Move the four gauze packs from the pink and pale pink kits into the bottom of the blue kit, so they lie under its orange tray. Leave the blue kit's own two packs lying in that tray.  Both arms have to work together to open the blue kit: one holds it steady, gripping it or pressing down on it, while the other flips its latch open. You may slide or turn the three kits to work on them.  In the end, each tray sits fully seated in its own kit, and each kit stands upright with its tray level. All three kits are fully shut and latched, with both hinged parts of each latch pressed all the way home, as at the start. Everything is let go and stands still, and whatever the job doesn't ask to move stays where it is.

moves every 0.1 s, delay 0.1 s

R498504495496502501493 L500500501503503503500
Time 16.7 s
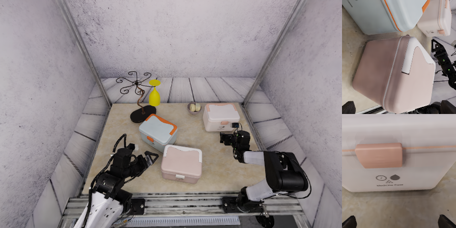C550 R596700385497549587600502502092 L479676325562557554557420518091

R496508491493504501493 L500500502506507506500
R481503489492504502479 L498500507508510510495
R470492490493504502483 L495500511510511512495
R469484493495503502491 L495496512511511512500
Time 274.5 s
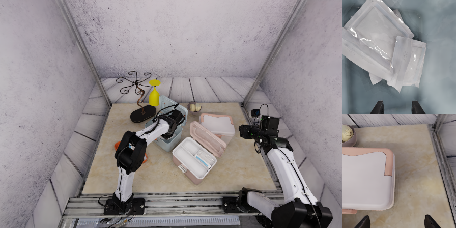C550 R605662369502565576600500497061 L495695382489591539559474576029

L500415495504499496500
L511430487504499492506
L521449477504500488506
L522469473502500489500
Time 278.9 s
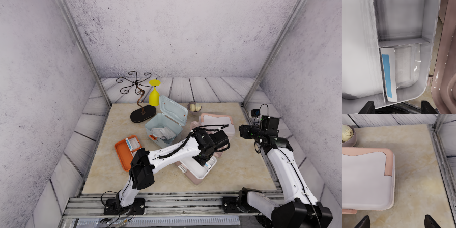C550 R605662369502565576600500497061 L545678331518596520567473569049

hold
L503502501500500499500
L506504502501500497500
L507515502
L507527501
L504532499500499499500
L505528499
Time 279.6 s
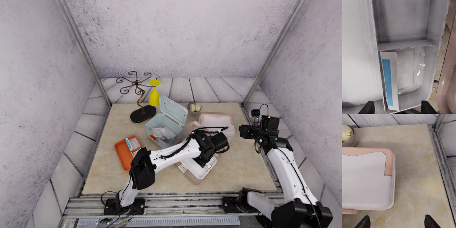C550 R605662369502565576600500497061 L546685331517597519567474569049

L504521500
L503518500501499498500
L501512500
L500509500501500499500
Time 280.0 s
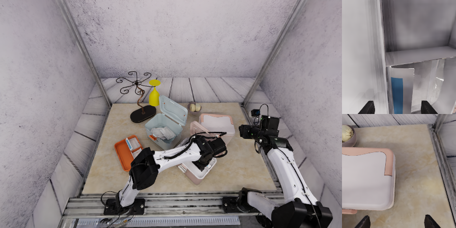C550 R605662369502565576600500497061 L546692330517597519567474570049

L498507500
L498503500
L498501500501500499495
L496501499501500500495
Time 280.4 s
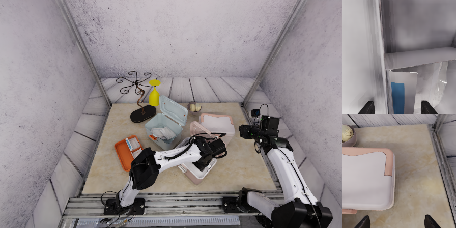C550 R605662369502565576600500497061 L546694330517597519567474570048

L494499497501500500494
L492496495501500500494
L491494494500500500494
L491492494500500500494
